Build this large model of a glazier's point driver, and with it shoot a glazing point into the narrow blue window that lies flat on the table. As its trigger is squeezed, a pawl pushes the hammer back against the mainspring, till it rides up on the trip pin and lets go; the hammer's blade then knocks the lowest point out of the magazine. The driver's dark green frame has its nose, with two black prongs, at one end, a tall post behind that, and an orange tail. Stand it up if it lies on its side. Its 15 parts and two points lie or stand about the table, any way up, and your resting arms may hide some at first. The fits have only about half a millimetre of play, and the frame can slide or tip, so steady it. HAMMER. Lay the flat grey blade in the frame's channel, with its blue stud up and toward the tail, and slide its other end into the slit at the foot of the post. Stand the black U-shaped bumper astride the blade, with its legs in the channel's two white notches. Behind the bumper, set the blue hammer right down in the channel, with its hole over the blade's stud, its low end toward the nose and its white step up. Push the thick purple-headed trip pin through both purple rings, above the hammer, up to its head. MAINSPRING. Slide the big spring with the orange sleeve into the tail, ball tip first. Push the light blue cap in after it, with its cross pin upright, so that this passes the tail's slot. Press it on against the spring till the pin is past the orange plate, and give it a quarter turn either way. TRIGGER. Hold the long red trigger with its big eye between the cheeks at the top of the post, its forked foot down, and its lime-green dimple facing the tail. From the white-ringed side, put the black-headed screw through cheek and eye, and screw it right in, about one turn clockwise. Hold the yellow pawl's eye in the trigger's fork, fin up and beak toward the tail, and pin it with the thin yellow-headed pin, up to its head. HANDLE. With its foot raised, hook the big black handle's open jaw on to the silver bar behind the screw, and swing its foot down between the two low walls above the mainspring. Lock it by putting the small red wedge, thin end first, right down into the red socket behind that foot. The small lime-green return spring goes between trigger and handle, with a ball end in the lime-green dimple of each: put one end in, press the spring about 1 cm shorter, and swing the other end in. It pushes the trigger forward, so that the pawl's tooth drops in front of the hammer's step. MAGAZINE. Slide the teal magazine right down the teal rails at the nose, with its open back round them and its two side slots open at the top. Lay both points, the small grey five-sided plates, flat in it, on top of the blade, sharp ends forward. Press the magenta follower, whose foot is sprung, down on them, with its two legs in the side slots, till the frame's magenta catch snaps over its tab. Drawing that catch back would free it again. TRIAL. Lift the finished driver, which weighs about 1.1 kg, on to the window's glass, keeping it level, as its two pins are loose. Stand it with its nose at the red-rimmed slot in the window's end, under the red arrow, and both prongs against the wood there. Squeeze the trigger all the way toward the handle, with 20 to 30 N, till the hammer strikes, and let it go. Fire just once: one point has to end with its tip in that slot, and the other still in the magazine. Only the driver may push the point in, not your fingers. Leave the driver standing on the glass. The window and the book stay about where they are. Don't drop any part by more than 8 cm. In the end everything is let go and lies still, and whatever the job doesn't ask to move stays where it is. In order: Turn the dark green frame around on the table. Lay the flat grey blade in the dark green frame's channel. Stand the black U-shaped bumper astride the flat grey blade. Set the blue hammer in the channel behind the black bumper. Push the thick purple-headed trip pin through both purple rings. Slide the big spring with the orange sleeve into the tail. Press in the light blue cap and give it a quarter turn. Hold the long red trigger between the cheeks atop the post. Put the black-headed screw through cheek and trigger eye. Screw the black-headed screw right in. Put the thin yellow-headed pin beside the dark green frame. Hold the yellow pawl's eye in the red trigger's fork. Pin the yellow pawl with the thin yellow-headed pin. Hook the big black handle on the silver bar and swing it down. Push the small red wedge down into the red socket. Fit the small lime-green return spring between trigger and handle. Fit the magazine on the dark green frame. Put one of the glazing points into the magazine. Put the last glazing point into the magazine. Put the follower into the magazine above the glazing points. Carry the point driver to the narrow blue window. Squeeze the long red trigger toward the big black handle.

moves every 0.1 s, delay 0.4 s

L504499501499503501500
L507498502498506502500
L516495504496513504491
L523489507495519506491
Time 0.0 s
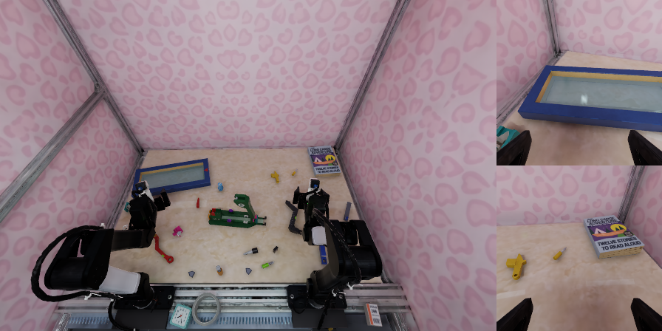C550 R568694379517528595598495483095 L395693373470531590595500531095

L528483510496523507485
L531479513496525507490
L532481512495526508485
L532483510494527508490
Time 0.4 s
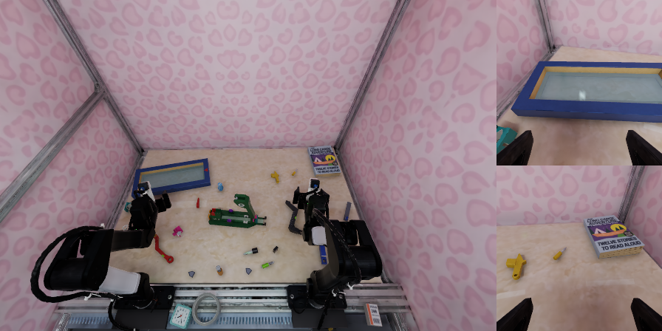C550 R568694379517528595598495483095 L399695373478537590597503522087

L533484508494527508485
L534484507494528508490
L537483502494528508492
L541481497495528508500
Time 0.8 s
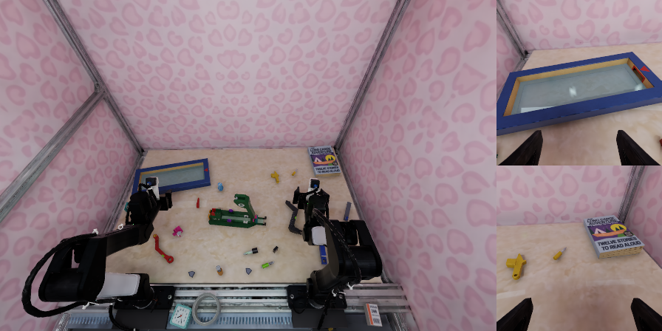C550 R568694379517528595598495483095 L408692376498541591600509498068

L544480491495528508500
L548479487495528508500
L548478485494528508500
L547478484494527507500
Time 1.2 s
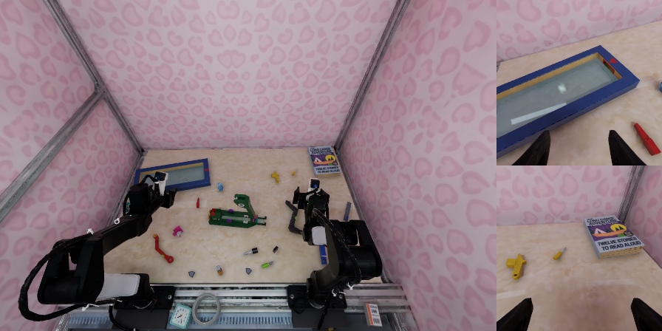C550 R568694379517528595598495483095 L417689377518549585595513473056

L546479482494527507500
L545481481494526507500
L545482480493526507500
L545484481493526507500
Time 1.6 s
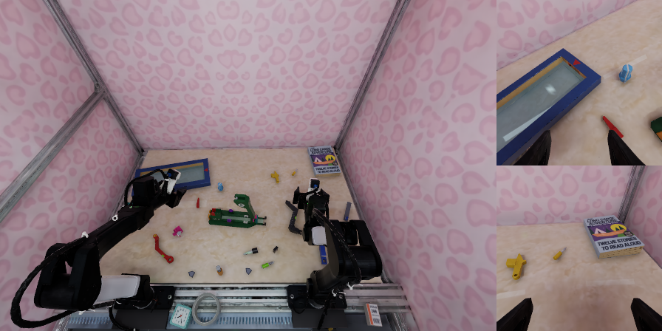C550 R568694379517528595598495483095 L431685374536557574583516447056

L544487480492526507500
L543489479491527507500
L542488478491527507500
L542486477491527507500
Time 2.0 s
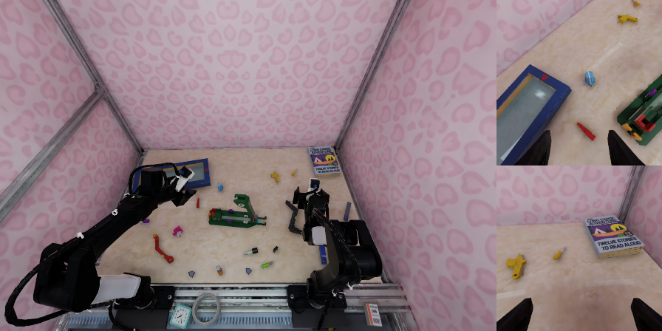C550 R568694379517528595598495483095 L445679370549563560566518427056

L542486476491526507500
L541487474491526507500
L540488474490526507500
L535489474490525506500
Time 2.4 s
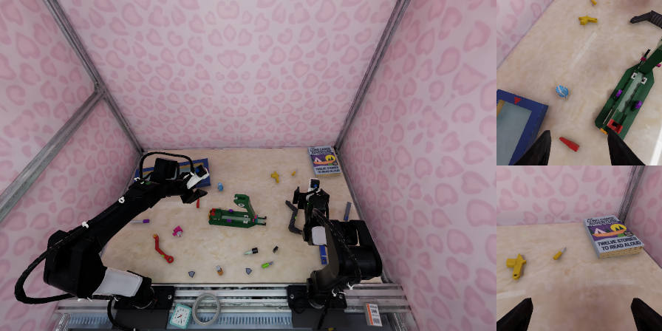C550 R568694379517528595598495483095 L457675366557570543547516413056

L525492478492519505500
L519493478492516504500
L516493479493515504500
L517492482494514503500
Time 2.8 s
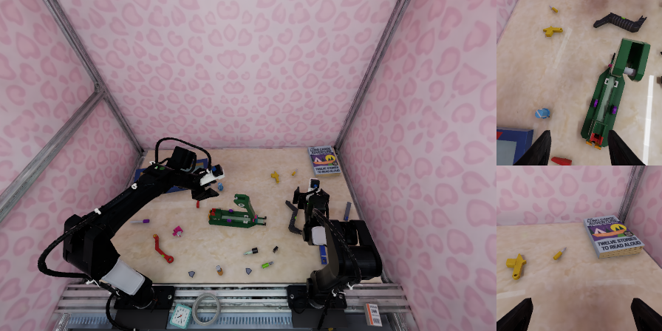C550 R568694379517528595598495483095 L472670362560577521519511403056

L515493483494512502500
L512494483494510502500
L507494486495508501500
L507494487495507500500
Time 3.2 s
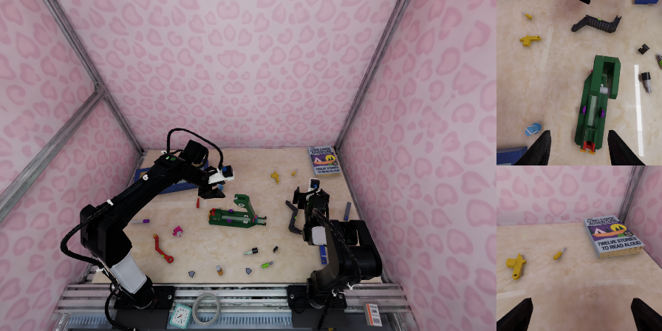C550 R568694379517528595598495483095 L478669359559580509505508400056

L507494488496507500500
L510493488496508500500
L511493488496508500500
L508494488496507500500
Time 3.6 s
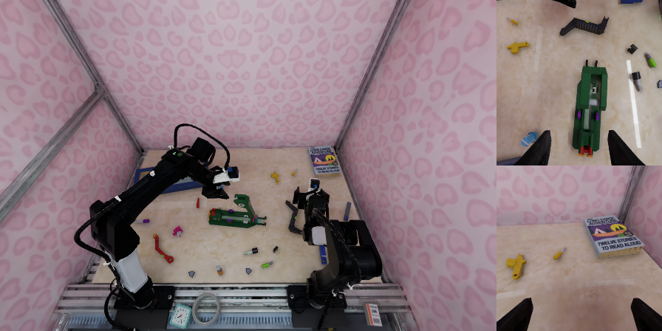C550 R568694379517528595598495483095 L481668357557582503499505400056

L504495489496505500500
L502496490496504500500
L502496491497503499500
L503496492497503499500
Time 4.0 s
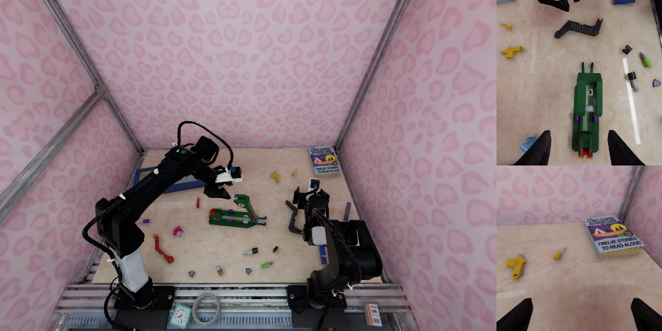C550 R568694379517528595598495483095 L484667357557582499494504400056

L503496492497503499500
L502496493498503499500
L501497495
L500499497
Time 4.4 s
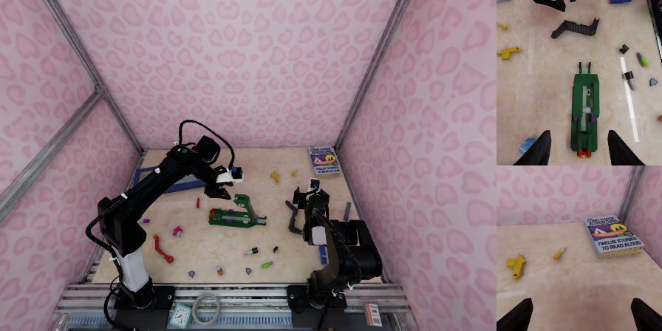C550 R568694379517528595598495483095 L484667356556583498493502400056

hold
hold
hold
hold
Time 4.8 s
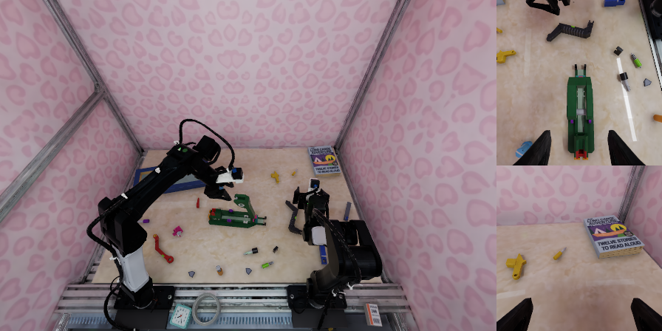C550 R568694379517528595598495483095 L484666354556582495490500400056

hold
L504505501
L507510501
L510515501
L511520502
L507518503
L506517504499497500500
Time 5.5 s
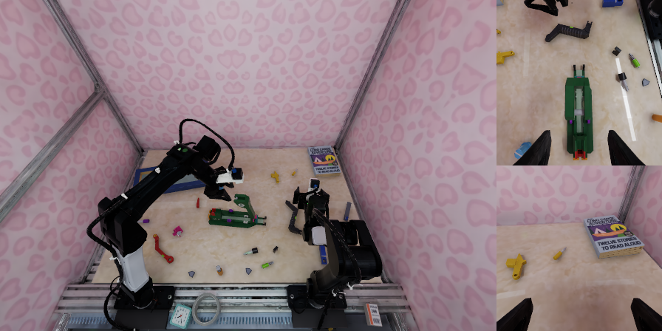C550 R568694379517528595598495483095 L485666354557582494489501401056

L506515505500496500500
L506516504500496500500
L505512503500497500500
L504511504
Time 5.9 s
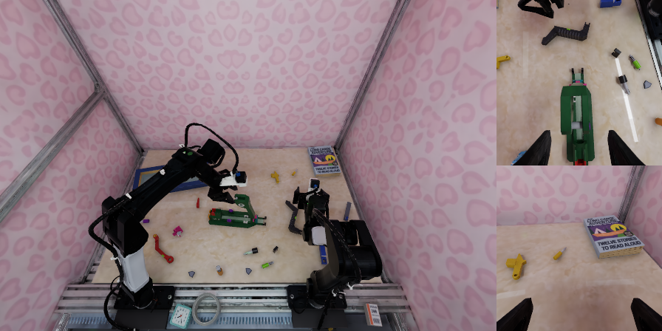C550 R568694379517528595598495483095 L488670353557582494487501401056

L503511504500497500500
L504514503500497501500
L504515502499497501500
L503513503500497501500
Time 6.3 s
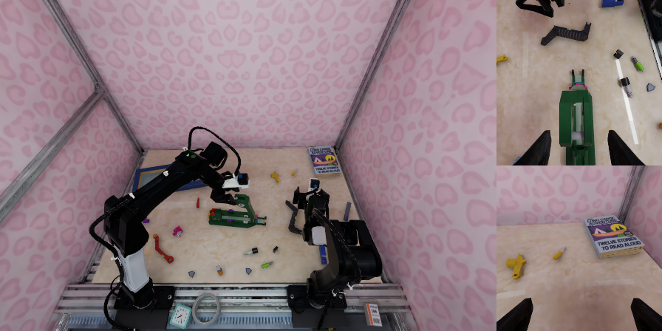C550 R568694379517528595598495483095 L489672353558581494488501401056

L501511504500497501500
L499510504500497502500
L499509503500497502500
L499509503500497502500
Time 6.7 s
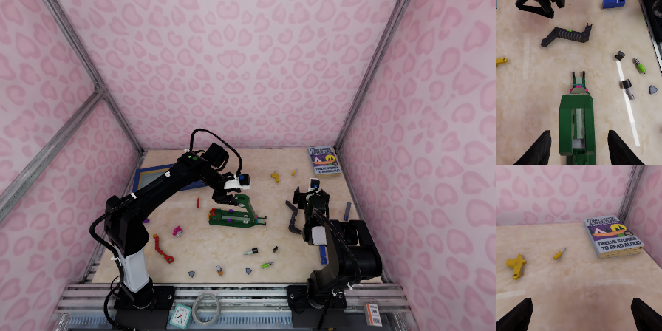C550 R568694379517528595598495483095 L491674353558581494488501401056

L499509503500497502500
L498507503500498502500
L499504503
L499502502
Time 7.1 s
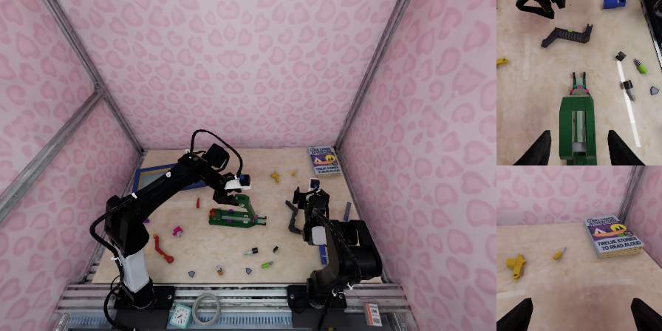C550 R568694379517528595598495483095 L491674353558581494488501401056

L499501501
hold
hold
hold
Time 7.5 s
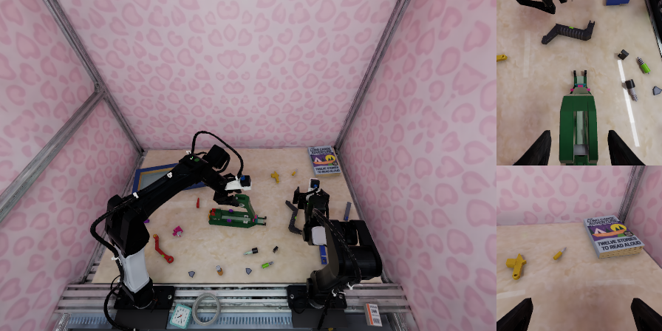C550 R568694379517528595598495483095 L491676354557582495490501400056

L500500500499500500460
L500500500500500500460
L500500500500500500464
L500500500500500500470
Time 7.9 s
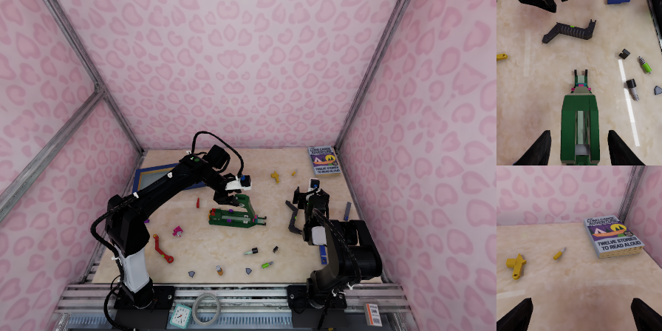C550 R568694379517528595598495483095 L491676354557582495490501400056

L500500500500500500470
L500500500500500500470
hold
hold
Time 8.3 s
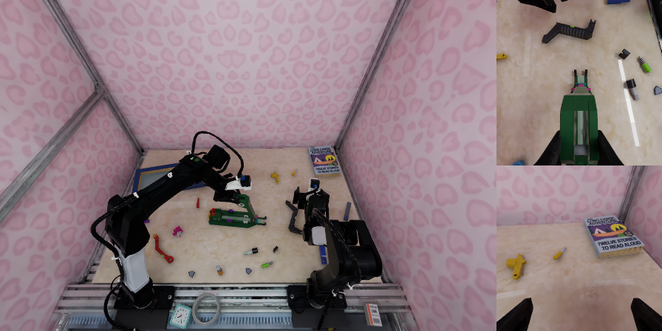C550 R568694379517528595598495483095 L491676354557582495490501400032

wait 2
L500492500
L501485500500500499490
L500478499
L500472499
L499466498
L500461498501500497490
L501463498502500496490
L503466498503501494490
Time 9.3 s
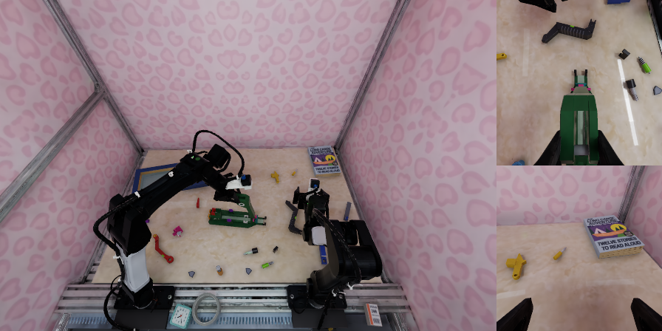C550 R568694379517528595598495483095 L491676354556583494490499400032

L504470499504501493490
L504472499504501493490
L505472500504501493490
L505472501505501493490
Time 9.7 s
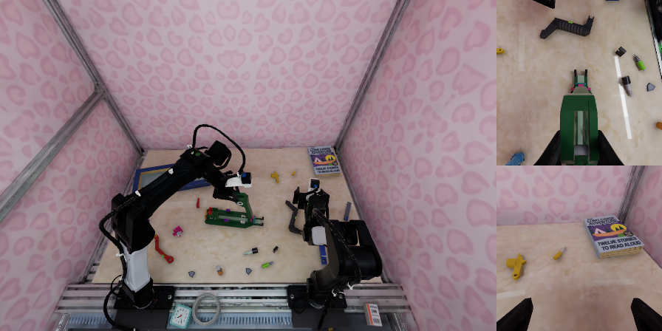C550 R568694379517528595598495483095 L490673354553585492491497400032

L505474501504501493490
L505478500504501493490
L504483497502501494490
L503486496502501495490
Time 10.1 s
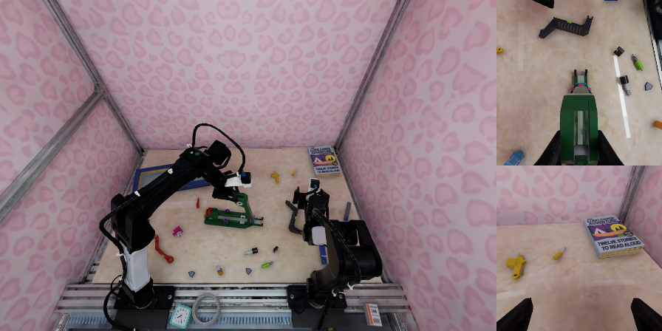C550 R568694379517528595598495483095 L490672354553585492491497400032

L502487498502501496490
L501490499502500497490
L501494500
L502499501
